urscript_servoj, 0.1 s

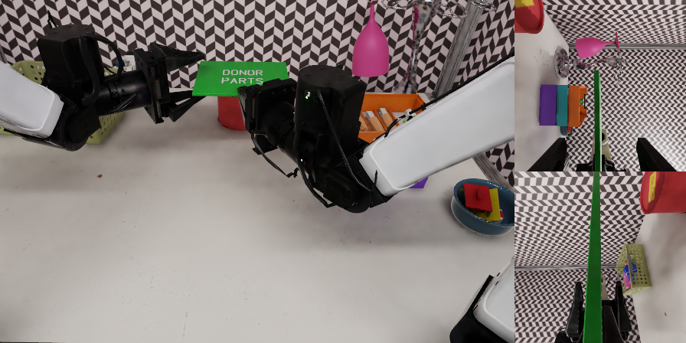R joints 42 88 34 55 12 90, 352 -32 204, 86 50 -3, -2 -1 -100, 4. L joints -19 102 48 53 41 -90, 407 46 205, 49 -87 -1, 1 0 100, 60. Camera -157 -24 480, 76 -5 -65, -4 -100 3
servoj([0.7394, 1.5442, 0.5850, 0.9555, 0.2122, 1.5741]) # right
rq_move(244) # right
servoj([-0.3376, 1.7724, 0.8433, 0.9260, 0.7204, -1.5624]) # left
rq_move(93) # left

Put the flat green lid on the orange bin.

rq_move(255) # right
servoj([-0.3443, 1.7775, 0.8496, 0.9169, 0.7159, -1.5633]) # left
rq_move(92) # left
